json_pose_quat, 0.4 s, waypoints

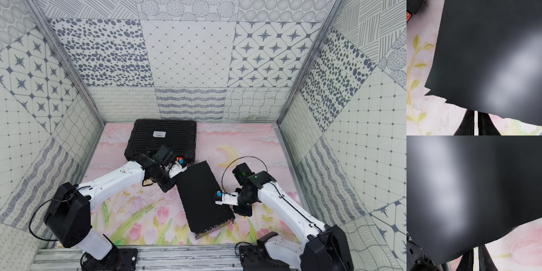R 153 -199 100, -8 21 -98, 98 -17 -11, 4. L 270 78 101, 12 -28 -95, -79 -61 8, 3. Camera -89 -39 894, 63 -3 -78, -3 -100 2
{"right": {"position": [0.153, -0.199, 0.100], "rotation": [0.105, -0.765, -0.635, -0.037], "gripper": 0.004}, "left": {"position": [0.270, 0.078, 0.101], "rotation": [0.101, 0.889, -0.431, 0.116], "gripper": 0.003}}

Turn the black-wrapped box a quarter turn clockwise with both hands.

{"right": {"position": [0.123, -0.180, 0.104], "rotation": [0.124, -0.741, -0.656, -0.077], "gripper": 0.005}, "left": {"position": [0.288, 0.045, 0.101], "rotation": [0.149, 0.860, -0.477, 0.108], "gripper": 0.002}}
